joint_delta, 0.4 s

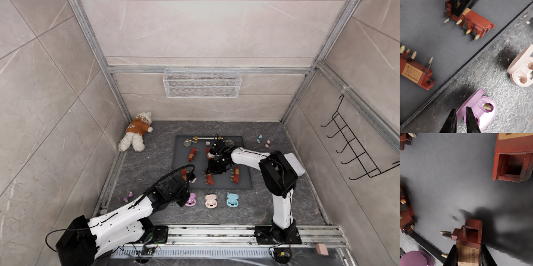R joints 36 117 76 -33 -25 28, 309 0 32, -4 49 -87, 17 -86 -49, 24. L joints -46 55 26 -25 -1 -3, 177 122 81, 41 -41 -81, -69 -73 2, 11. Camera -121 62 902, 64 0 -77, 0 -100 1

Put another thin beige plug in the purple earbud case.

R500500500500500500494 L706808575787860849511
